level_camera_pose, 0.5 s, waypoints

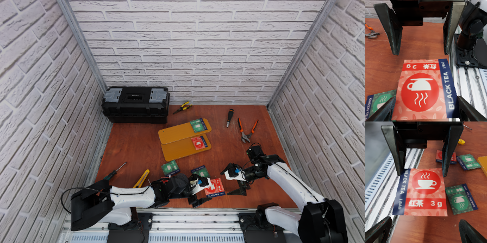R 204 796 255, -80 59 -14, -17 1 99, 89. L 110 805 228, 89 42 17, 19 0 -98, 77. Camera 931, 0 79 61, 100 0 0
R551699314420559486483501599089 L527701307589542517519500402077

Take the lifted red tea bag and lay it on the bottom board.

R553693321419558498499501600089 L525703318581544540544500410072
